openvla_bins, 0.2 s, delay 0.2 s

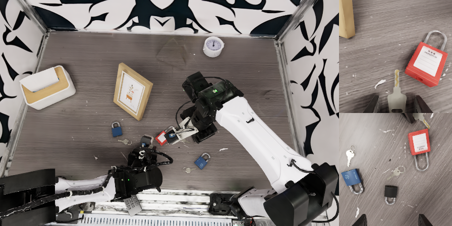R 77 59 659, -17 41 90, -50 -82 28, 59. L -80 137 760, 22 -50 83, 96 26 -9, 42. Camera 777, 1 -34 -94

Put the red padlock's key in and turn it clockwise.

128 128 128 128 128 128 160 128 128 127 128 128 128 102
